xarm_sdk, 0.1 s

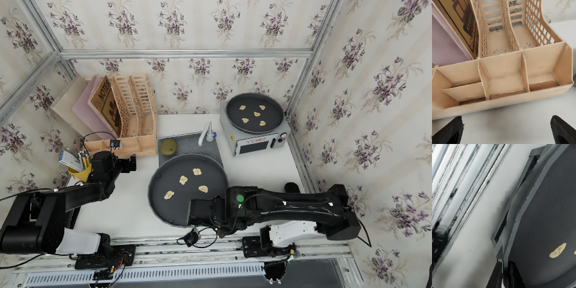R 63 -92 195, 32 18 -93, 77 53 36, 5. L 385 292 106, 89 1 -45, -4 -99 -10, 88. Camera -151 -71 844, 62 -6 -78, -7 -100 2
right.set_servo_cartesian([63.1, -92.5, 195.3, 158.9, 1.8, 123.9])
right.set_gripper_position(46)
left.set_servo_cartesian([385.1, 291.5, 106.5, -167.1, -62.6, -13.8])
left.set_gripper_position(850)

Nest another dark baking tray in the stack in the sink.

right.set_servo_cartesian([75.7, -81.1, 178.2, 156.1, 0.5, 122.4])
right.set_gripper_position(0)
left.set_servo_cartesian([385.2, 291.6, 106.7, -167.1, -62.7, -13.8])
